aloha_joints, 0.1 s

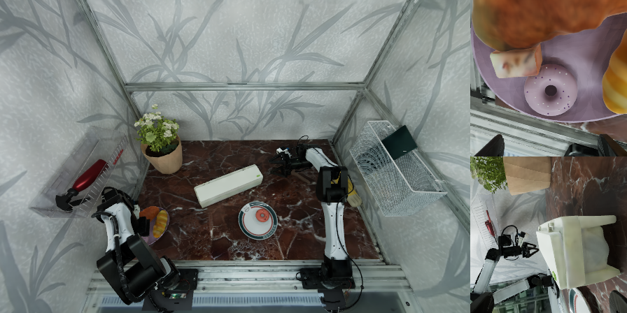R joints 1 147 123 -74 -79 -9, 472 -133 105, -4 98 -20, -1 -20 -98, 92. L joints 40 75 53 -65 -10 26, 141 455 93, -8 14 -99, 23 -96 -15, 75. Camera -108 53 898, 63 0 -77, -1 -100 0
[0.701, 1.313, 0.919, -1.142, -0.180, 0.451, 0.80, 0.013, 2.569, 2.140, -1.299, -1.372, -0.149, 0.99]

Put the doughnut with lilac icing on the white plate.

[0.716, 1.310, 0.944, -1.127, -0.199, 0.457, 0.80, 0.013, 2.569, 2.140, -1.299, -1.372, -0.149, 1.00]
